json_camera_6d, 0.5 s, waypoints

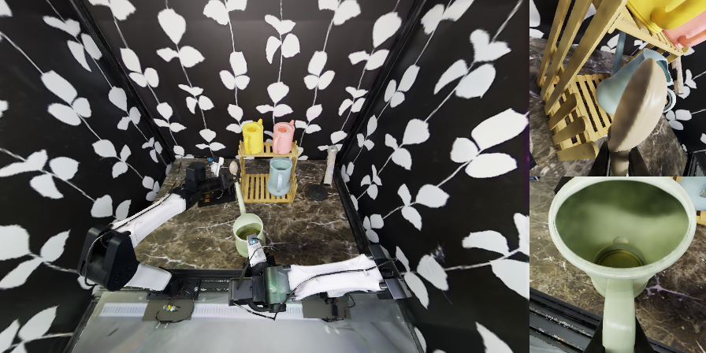R -35 287 577, -25 -7 97, 94 -24 23, 18. L -141 9 734, 72 -20 66, 66 -8 -75, 15. Camera 799, 1 -64 -77
{"right": {"position": [-0.035, 0.287, 0.577], "rotation": [-0.216, -0.968, -0.124, 0.943, -0.240, 0.231], "gripper": 0.018}, "left": {"position": [-0.141, 0.009, 0.734], "rotation": [-0.204, -0.976, -0.076, 0.659, -0.079, -0.748], "gripper": 0.015}}

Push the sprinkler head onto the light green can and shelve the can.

{"right": {"position": [-0.035, 0.289, 0.577], "rotation": [-0.231, -0.967, -0.111, 0.940, -0.251, 0.233], "gripper": 0.000}, "left": {"position": [-0.135, 0.046, 0.747], "rotation": [-0.174, -0.984, 0.029, 0.644, -0.136, -0.753], "gripper": 0.000}}
